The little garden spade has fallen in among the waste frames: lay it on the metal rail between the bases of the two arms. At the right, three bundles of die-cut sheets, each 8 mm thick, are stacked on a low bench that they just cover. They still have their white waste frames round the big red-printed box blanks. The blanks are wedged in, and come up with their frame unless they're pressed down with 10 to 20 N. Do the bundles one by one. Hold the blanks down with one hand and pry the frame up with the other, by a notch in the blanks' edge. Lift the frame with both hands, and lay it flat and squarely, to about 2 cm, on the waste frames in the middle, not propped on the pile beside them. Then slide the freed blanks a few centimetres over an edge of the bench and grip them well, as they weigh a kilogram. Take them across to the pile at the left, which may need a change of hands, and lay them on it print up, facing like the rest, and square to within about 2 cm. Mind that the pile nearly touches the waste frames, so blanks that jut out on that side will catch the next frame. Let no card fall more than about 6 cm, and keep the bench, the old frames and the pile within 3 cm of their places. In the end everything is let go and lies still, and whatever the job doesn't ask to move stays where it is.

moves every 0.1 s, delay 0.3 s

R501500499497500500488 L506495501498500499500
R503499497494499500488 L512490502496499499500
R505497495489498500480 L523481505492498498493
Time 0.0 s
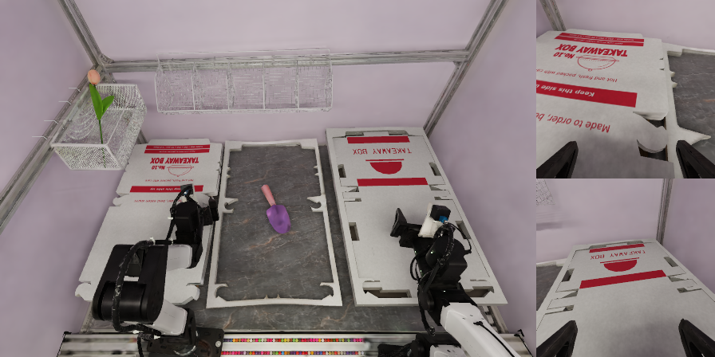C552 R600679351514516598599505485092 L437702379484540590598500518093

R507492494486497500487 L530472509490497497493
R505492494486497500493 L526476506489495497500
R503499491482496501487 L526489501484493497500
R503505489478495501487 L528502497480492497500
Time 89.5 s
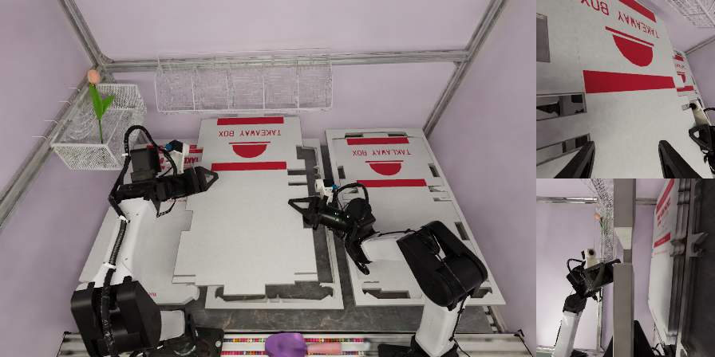C552 R513676359408493538494600505008 L456663372557555560578441480061

R464485506510502506493 L481507493498508518500
R462485504509502507493 L480508491497509519500
R466483504510502507493 L482507491496508517500
R463482503510502508493 L481506490496510517500
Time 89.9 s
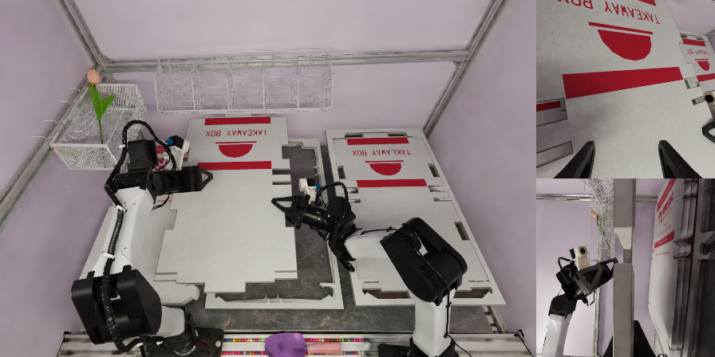C552 R499678361408493538495600505008 L451664374549565558587458474061

R461480502511501508493 L481506488495511518500
R466478503511502509493 L482506488494510515500
R464476502511501510493 L483508486493511515500
R462474501512501510493 L482511483492512516500
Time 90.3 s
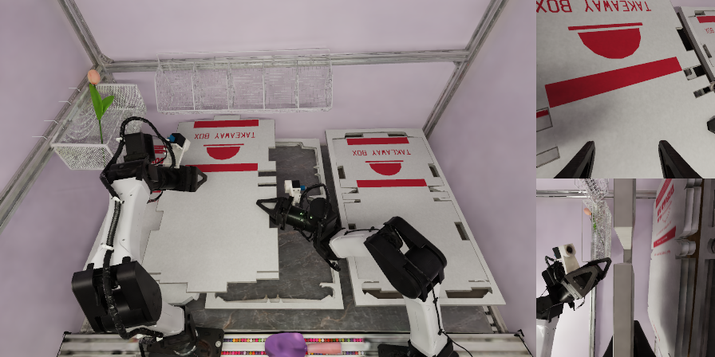C552 R488680362408494539495600504008 L445664375541573554591474466061

R466472502512501511493 L484511484493511514500
R464473500512501511493 L483516482492513515500
R463474499512501512493 L482520482492514515500
R470472499512500512493 L484517484492512512500
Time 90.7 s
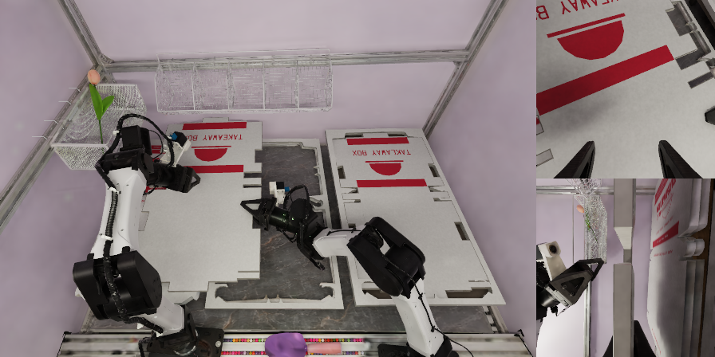C552 R477683363408495539496600503008 L441664375535580549590486459061

R474477499512500512493 L487516485493510509500
R480479498512500511493 L489512486494508507500
R483478499512500512493 L492509487495506506500
R486478499512501512493 L494508488495504504500
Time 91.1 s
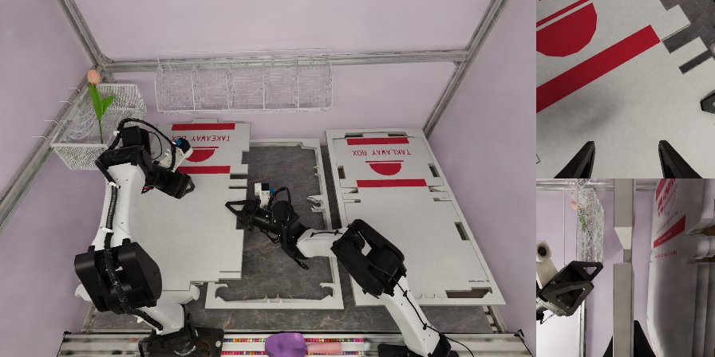C552 R465686364408494540495600503008 L436670373527587541585498447061

R489475498512500512493 L496506489495502501500
R490472497513500513493 L498505489495501500500
R491468496513499514493 L499505489495501499500
R491465495514499514493 L499504490495500499500
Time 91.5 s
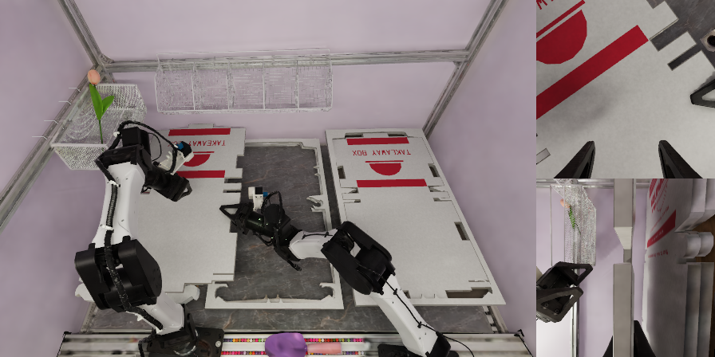C552 R460692365409496540496600502008 L434671372524589539582503442061

R493460494514499514493 L499504490496500499500
R492459493514498515493 L500503491496500499500
R492459493515498515493 L500502494
R491461494515498515493 L501501496
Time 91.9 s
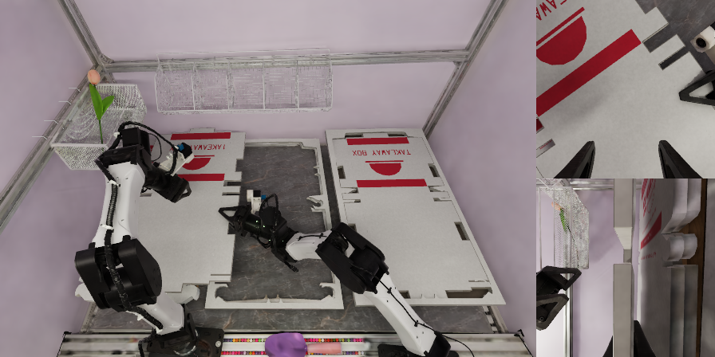C552 R458697366409497542498600501008 L433672371523590537581503442061

R493460493514498515493 L501500498
R495459492514498515493
R497456492514498515493
R497454493514498515493
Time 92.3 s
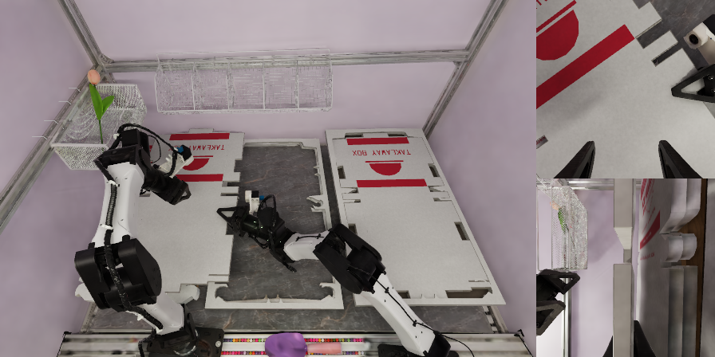C552 R457698366409497542498600502008 L433672369524591534581501441061

R497454493514498515493
R497453493514498515493
R498454493514498515493
R500457493514498514493
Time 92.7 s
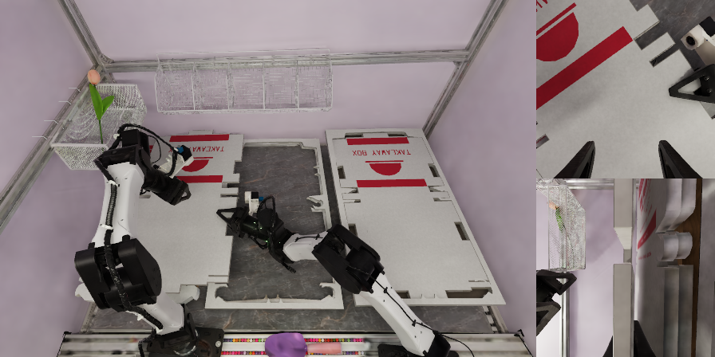C552 R456699366409498542498600501008 L433673369524591534581500441061

R502461493513499513493
R504465494512499513493
R505466495511499513493
R505466496511500513493
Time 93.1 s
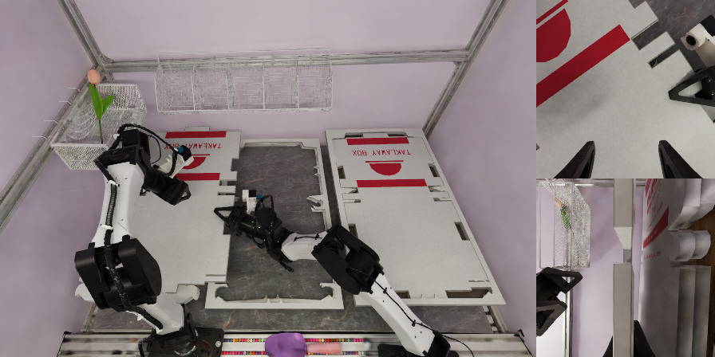C552 R455696365409495541496600504008 L433673369524591534581500441061

R506466496511500513493
R506465496511500513493
R506464496511500513493
R506463496511500513493
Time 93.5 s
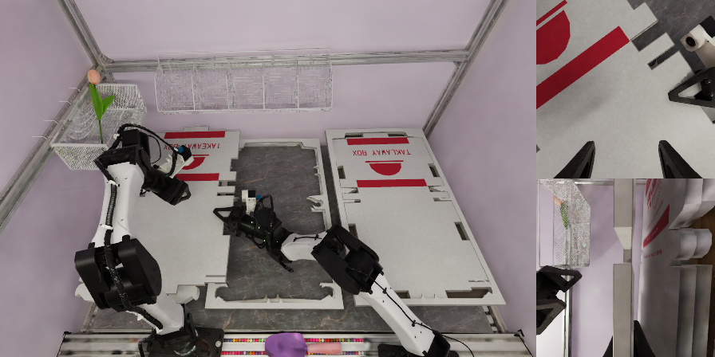C552 R454696365409495540496600504008 L433673369524591534581500441061

R506467496511500513493
R505470496510500512493
R505477495509500511493
R505485495507500509493
R505493494506500507493
R504499493504500506493
R504504493503500504493
R504508492502500503493
R504511491502500503493
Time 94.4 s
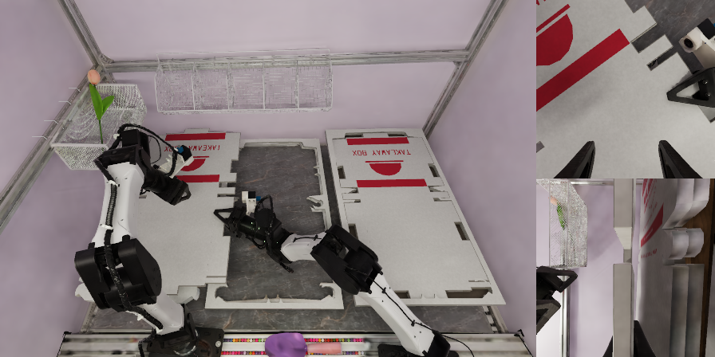C552 R454698365409497540497600503008 L433673369524591534581501441061

R503510491502500503493
R503508491501500504493
R503511491500500503493
R504514491499500503493
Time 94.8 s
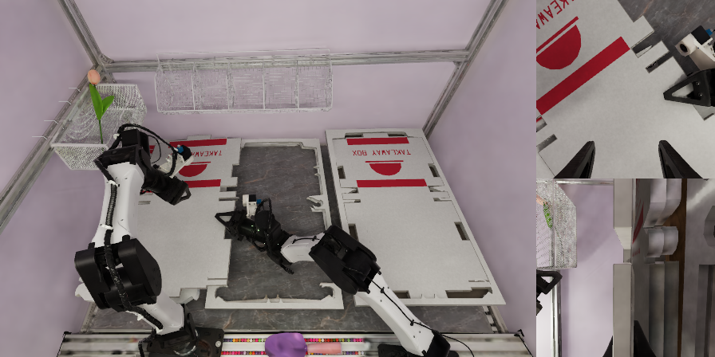C552 R454703365409501540502600501008 L433672369524591534581501441061

R504517491
R504519491498500502493
R504520491
R504522491497500500493
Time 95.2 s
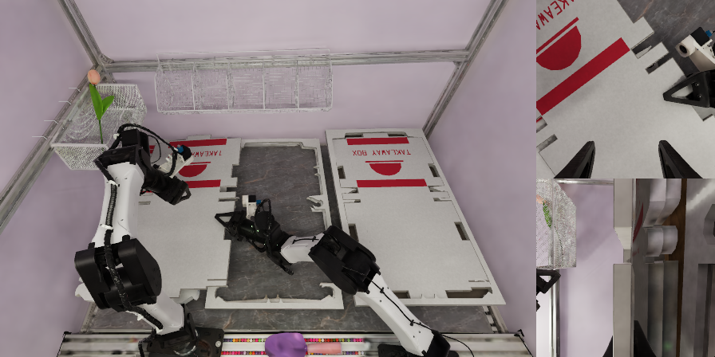C552 R454704364409501541502600501008 L433672369524591534581501441061

R504525491496500499493
R504525491496500499493
R504524491496500499523
R504524491496500499523
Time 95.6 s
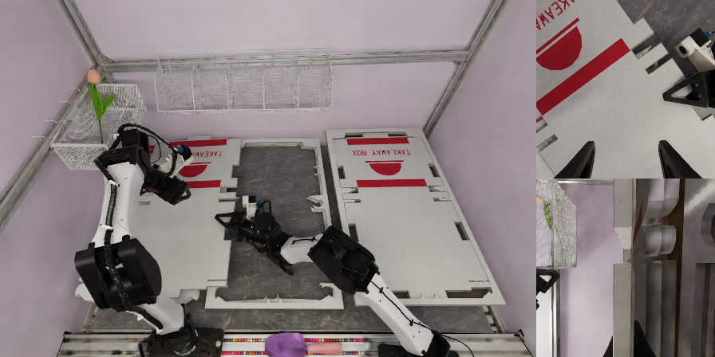C552 R454704364409500541501600501008 L433672369524591534581501441061

R504527491496500499518
R504536492493500495500
R503540492492499494500
R504543493491499493500
R503541493491499493500
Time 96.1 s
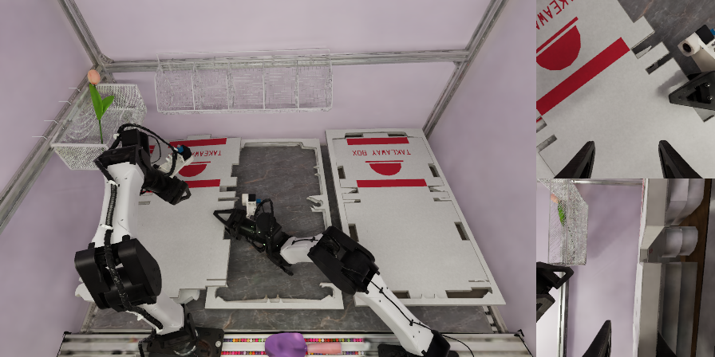C552 R454700364409494541496600506030 L433672369524591534581501441061

R503534495492499494500
R501520497495499496500
R501517499496500495500
R501516499496500495500
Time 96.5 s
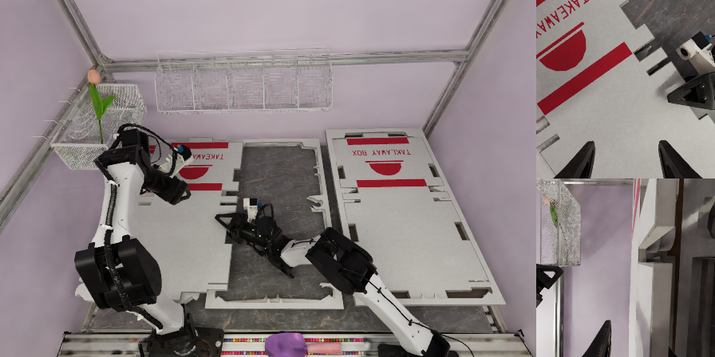C552 R455705363409496541497600503030 L433672369524591534581501441061

R501516499496500495500
R501516499496500495500
R501516499496500495500
R501515499496500495500
R501514500497500495500
R501513501497500496500
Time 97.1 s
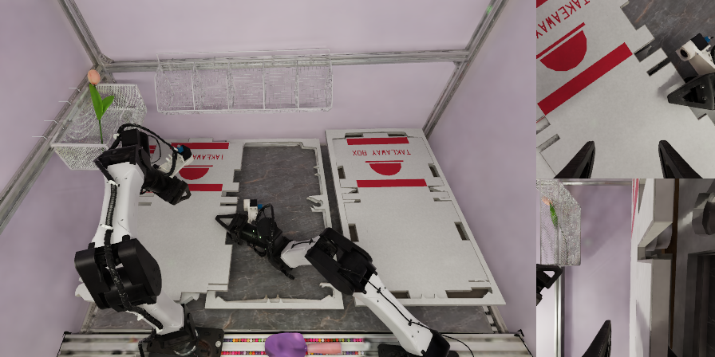C552 R455706362409496541497600502030 L433672369524591534581501441061

R501510501498500496500
R501508501498500497500
R501505502
R501502502
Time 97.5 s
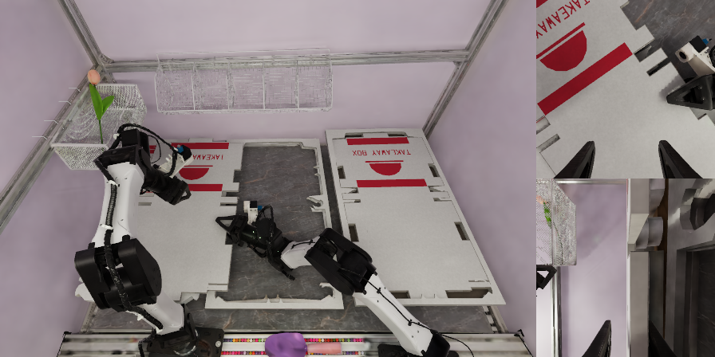C552 R455708362409499541499600500030 L433672369524591534581501441061

hold
R501498502
R501498502
R501498502
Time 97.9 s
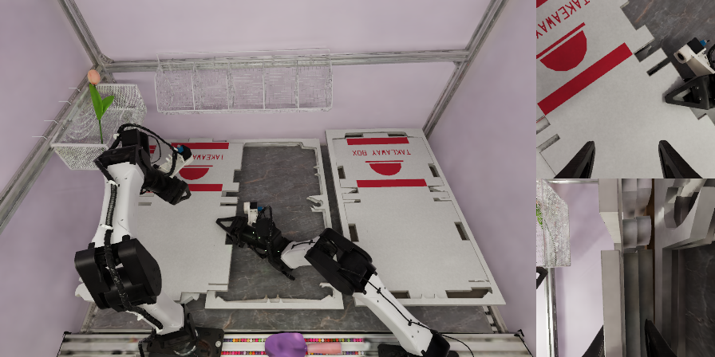C552 R455710362409502540501600498030 L433672369524591534581501441061

R500498501
R500498501
R500498500
R500498500
R500498500
R500498500
R505498498 L501501500500502500493
R510498496 L502502501500504500493
R521498491 L504504502500510500489
R530497486 L507507503499515501492
R538497484 L509510502498519501488
R542496486 L511513500497522501492
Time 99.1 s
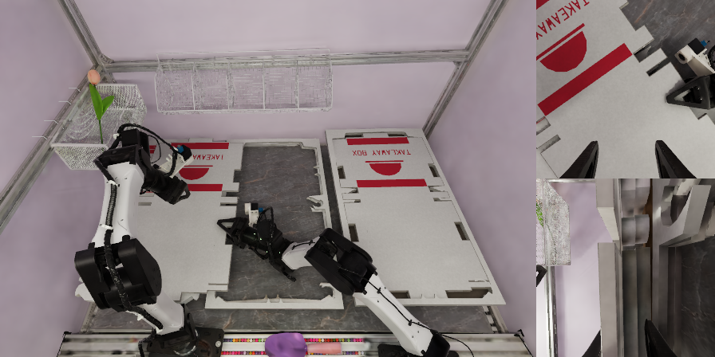C552 R456710360408502540501600499030 L434672369524591534580501440053

R541486488 L513513499497523501492
R539477489 L515513498497523501500
R527475493 L514511497497519500500
R520460495503500504500 L516514498496517500500
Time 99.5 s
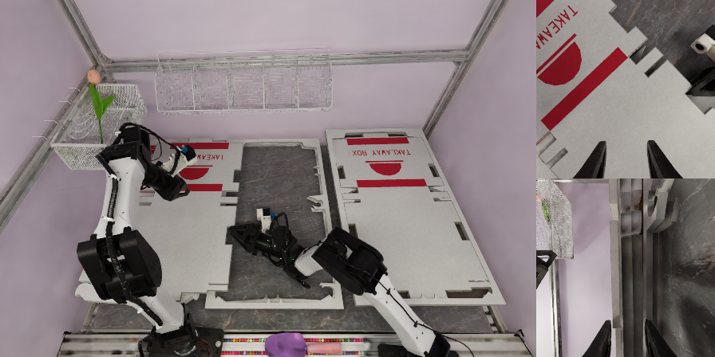C552 R466710355408503540502600499030 L434673372527591532572503430040

R517452495503499505500 L519517500496517500500
R520449493502499504500 L523520502496518500500
R515460496501500503500 L518517499496514500500
R518467500500501500500 L520519502497514500500
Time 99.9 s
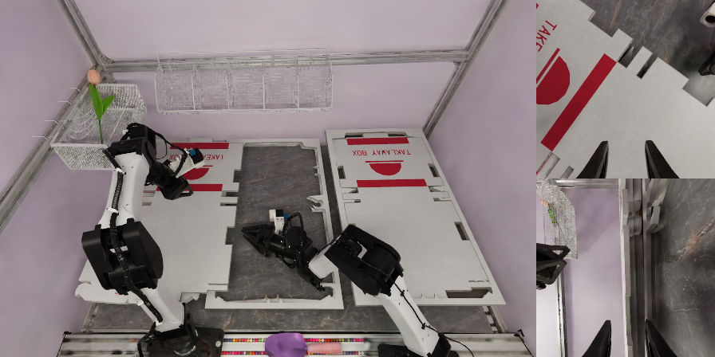C552 R477706352409505540504600497030 L438676373532591526556504417036

R522474502499502496500 L524522505498516500500
R526478503498502494500 L527525507498517500500
R531479511500504491500 L530528510498519500500
R533486517501505487500 L530528511498519501500
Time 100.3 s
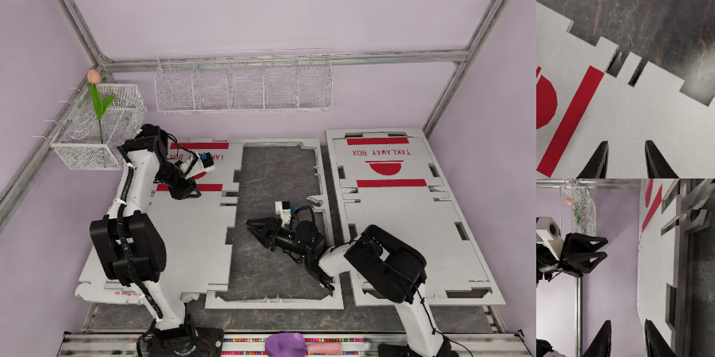C552 R482692351409500541500600501030 L443681375534592519544503410036

R532497518499505485500 L527525510499518501500
R534505520499506483500 L528525509498518501500
R534509521499506481500 L527526508498518501500
R534509521499507481500 L526526508498518501500
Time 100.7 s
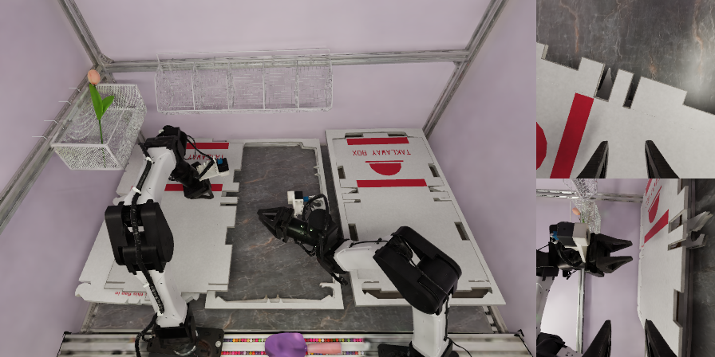C552 R492683355411504545506600503030 L452688379536592512527502404036

R535504523500507481500 L522527505498516501500
R535498525502507482500 L518526503497514501500
R534495526503507482500 L515524502497511501500
R536495527503508482500 L510520500498508501500
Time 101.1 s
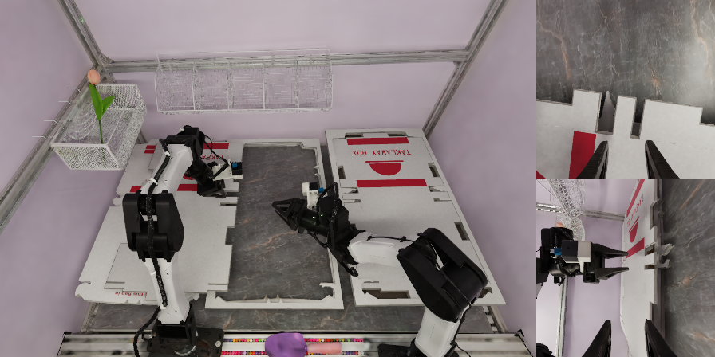C552 R503685362417519552523597502030 L461695383537593506510502401036

R537496527502508481500 L507518497498506501500
R536496526502508482500 L504515495497504501500
R527497517502506487500 L502515494496503501500
R523497513502505488500 L502514492495502501500
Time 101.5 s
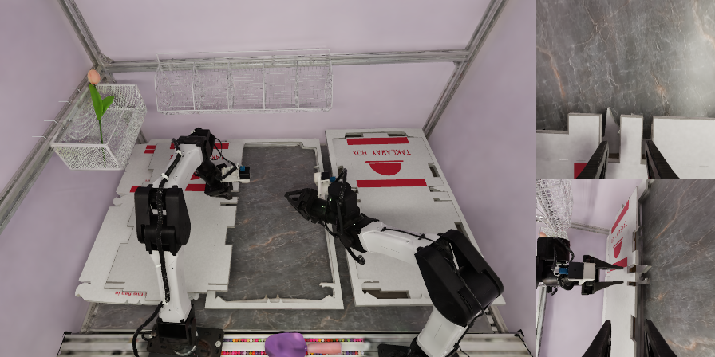C552 R513684370424531557539592502030 L465700385537593503500503400036

R520496512501505489500 L502514491495502501500
R521491515502505490500 L502513491495502501500
R520488515503506492500 L502513490495502501500
R518490512502505493500 L501512491495502501500
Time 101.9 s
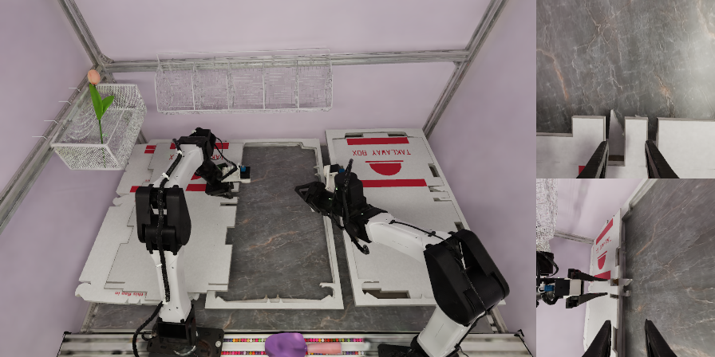C552 R521685375431539561550587501030 L465701386537593504499504400036

R514492509502504494500 L500509492496501501500
R511490508502503496500 L499505495
R510489509502504497500 L499501496
R510489509502504497500 L499499498
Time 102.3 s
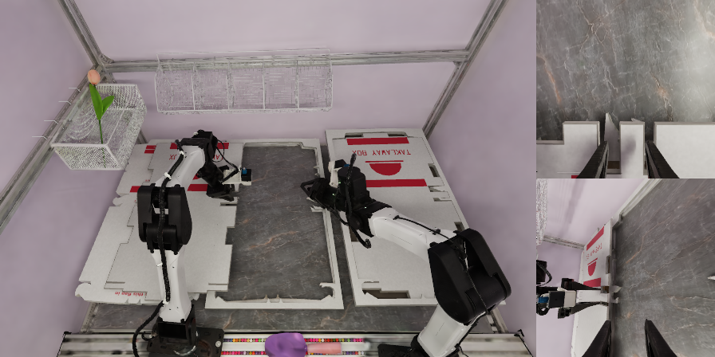C552 R525685379437544564557582500030 L466703385537593501498502400036

R511489510502504496500 L499498499
R511489510502504496500 L499498499
R510490508502503497500
R507492506501503498500
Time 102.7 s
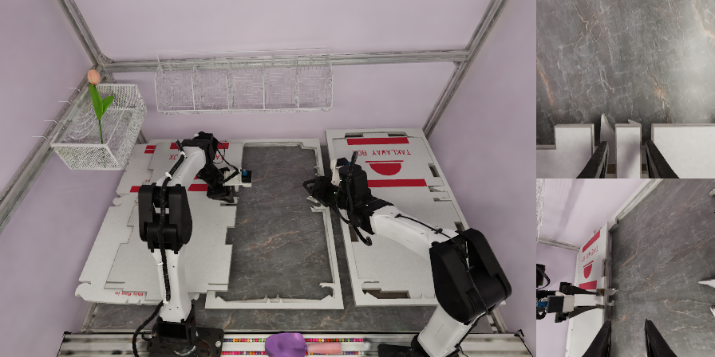C552 R528685380440546565560580500030 L466704384537593499497500400036

R505493504
R504492504 L500498501
R504491504
R503491504 L500498501
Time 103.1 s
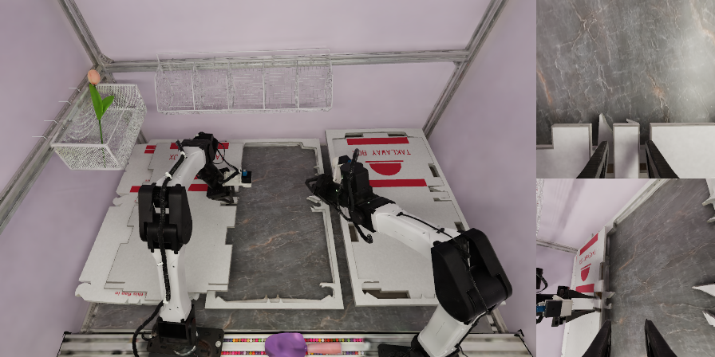C552 R529685382442547566562578500030 L466704384536593499497500400036

R503491504 L500498501
R503493503
R502495501 L500498501
R501497500
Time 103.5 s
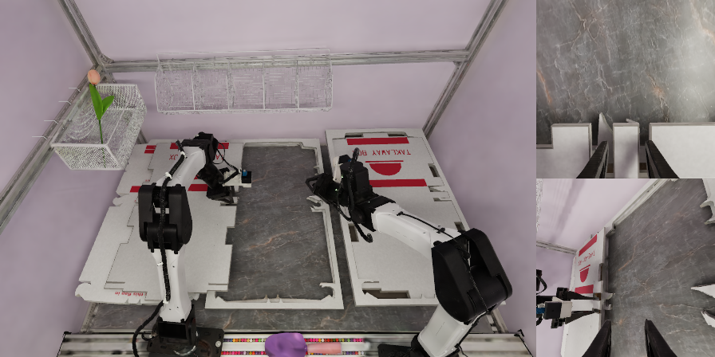C552 R530684382443547567563578499030 L466704384536593499497500400036

R500497499
R499498499
R499499500
hold
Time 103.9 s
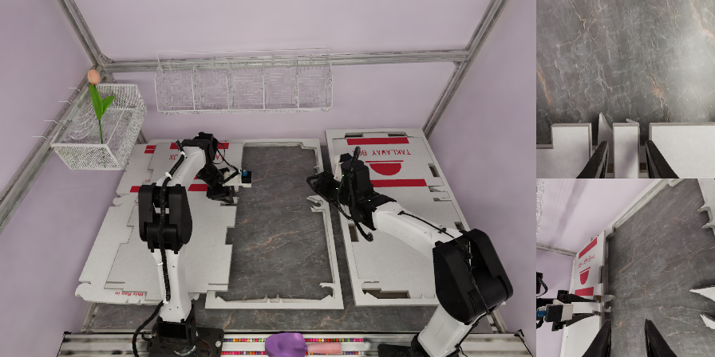C552 R531683383444547568563577498030 L466704384536593499497500400036

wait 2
L500502502
L501504503
L501506503
L501509503
L501512503
L500513502
L500512500
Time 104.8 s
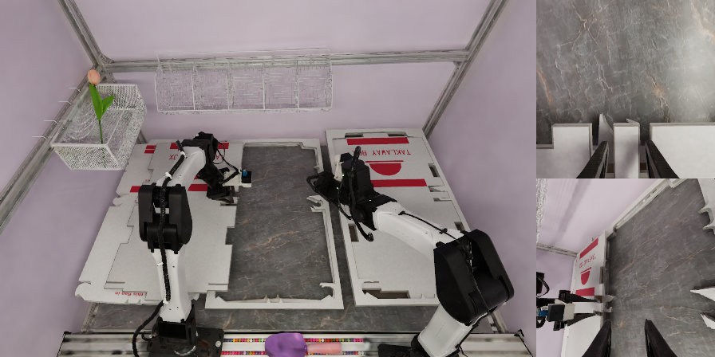C552 R531683383444547568563578499030 L466704384536593499497500400036

L500511500
L500510499
L500510499
L500511498
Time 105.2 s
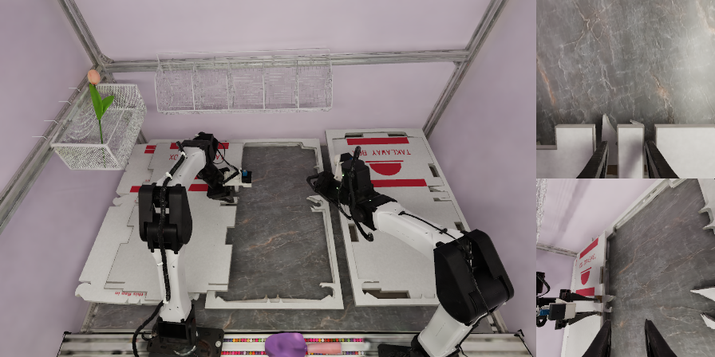C552 R531683383444547568563578499030 L466705385536593501497502400036

L500509499
L500508499
L500505500
L500504500
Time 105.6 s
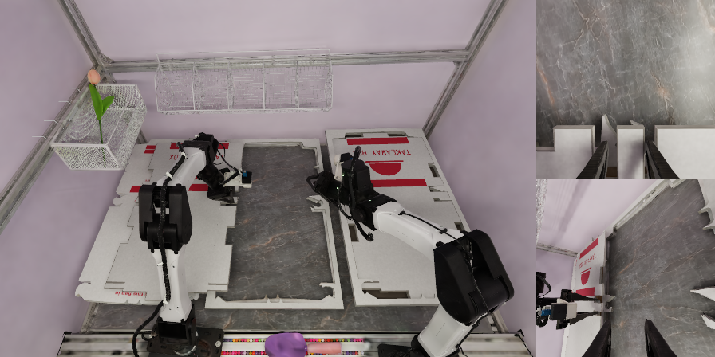C552 R531683383444547568563578499030 L466706385536593501497502400036

L500502500
hold
hold
hold
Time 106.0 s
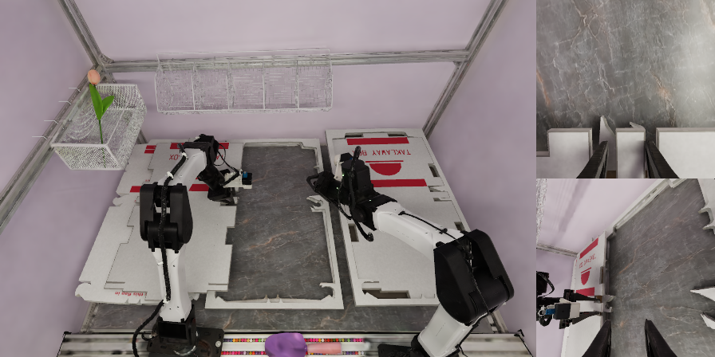C552 R531683383444547568563578499030 L466707385536593500497501400036

hold
L500499500500500500465
L500499500500500500465
L500499502501500500474
L500499502501500500474
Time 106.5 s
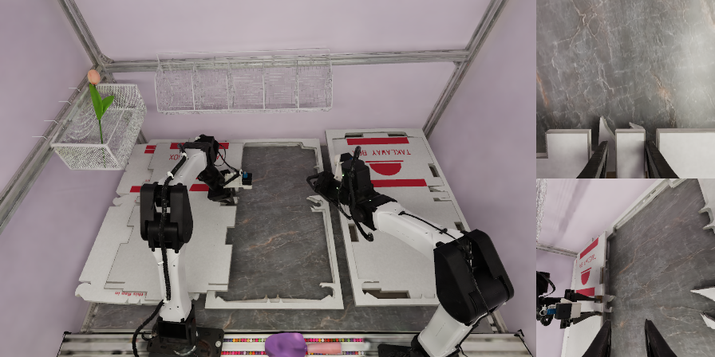C552 R531683383444547568563578499030 L466708384536593499497500400031

L500499502501500500474
L497497503
L495495504503500500490
L488491506504499501490
L484487507505499501490
L474487506505499502490
L464487507505499502490
L454487506505499503490
L446488506505499504490
L446488504505499505490
L453488503505500505490
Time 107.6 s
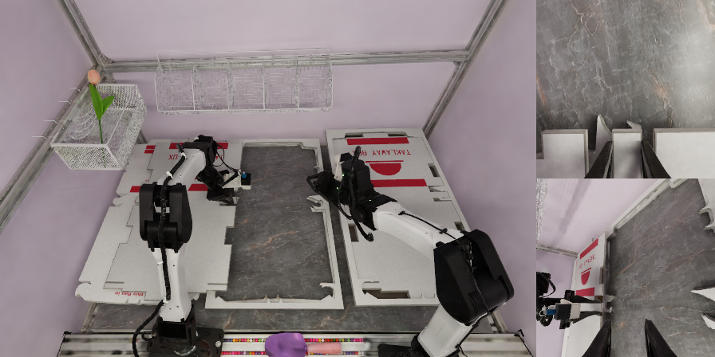C552 R531683383443547568563578499030 L465708384537593498497499400027

L464488502504502505490
L469489502504502505490
L471489502504502505490
L471490502504502504490
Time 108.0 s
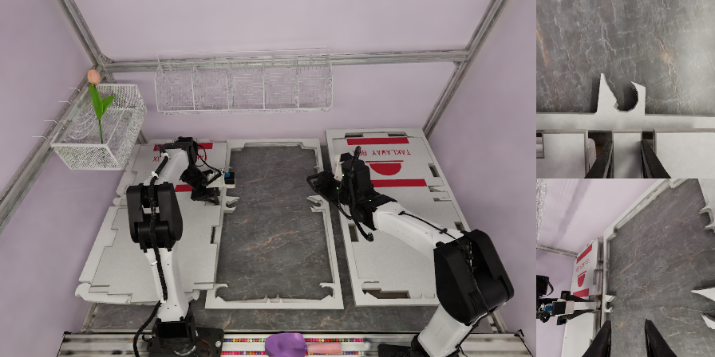C552 R531683383443547568563578499030 L452708385537593501502500400027

L472490503504501504490
L478491502503502503490
L484493501502502503490
L489494500501502502490
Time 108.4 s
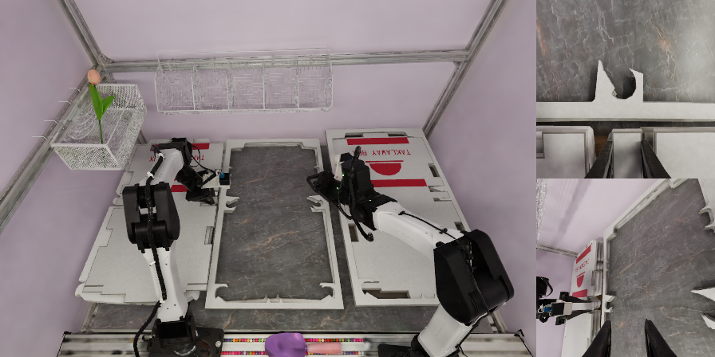C552 R531683383443547568563578499030 L448707384537593500500500400027

L491496500
L494497499500502501490
L493497499
L493497499
L493497499
L493496499
L493496499
L494496498
L495497498
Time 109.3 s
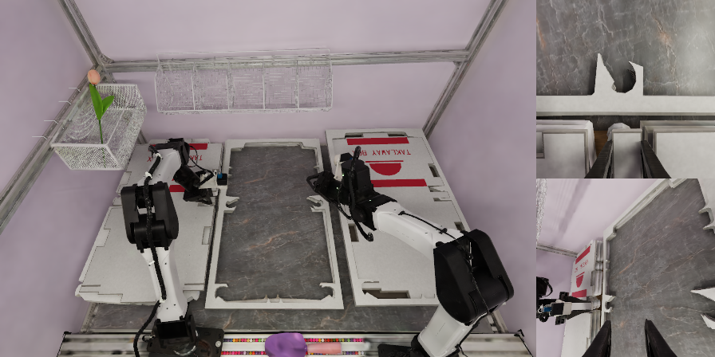C552 R531683383444547568563578499030 L446708385537593500500500400027

L496497498
L497497498
L498497499
L499497500
